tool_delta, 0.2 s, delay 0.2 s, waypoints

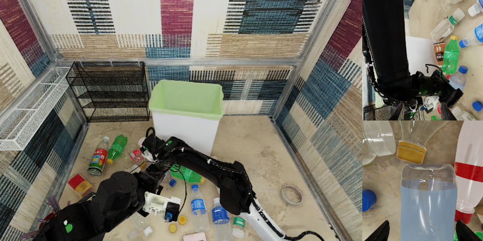R -89 750 424, -24 95 19, 62 0 78, 77. L -57 519 258, 53 49 69, -15 86 -50, 40. Camera 804, 1 71 70, 100 -1 0

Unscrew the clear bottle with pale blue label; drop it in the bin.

R507497521500502500501 L501500500500501500501
